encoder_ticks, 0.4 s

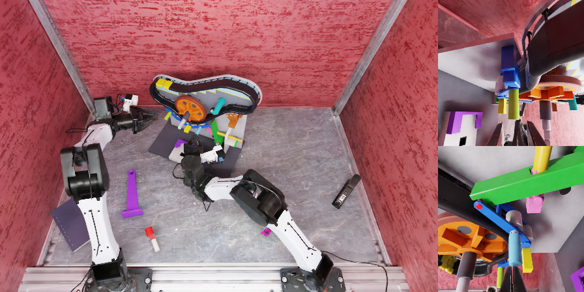R joints 52 142 90 51 53 91, 478 85 132, 100 -1 0, 0 0 -100, 0. L joints 10 131 99 -8 72 -42, 550 241 170, 39 -90 -20, -8 -25 97, 24. Camera -132 21 962, 57 -3 -82, -1 -100 3
2636,3664,3070,2630,2646,3088,0,2167,3534,3177,1957,2868,1566,24

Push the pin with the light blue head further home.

2630,3668,3074,2625,2638,3087,0,2166,3539,3182,1950,2869,1571,24
